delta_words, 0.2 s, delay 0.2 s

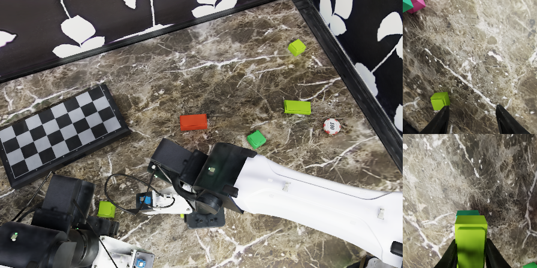R -6 674 130, -16 99 0, -9 -2 100, 31. L -171 669 52, 18 98 8, -21 11 -97, 56. Camera 763, 0 92 39, 100 0 0

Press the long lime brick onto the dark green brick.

R right 6 down 2 near 3 ccw 1 close 31 L right 0 tipaway 0 close 1
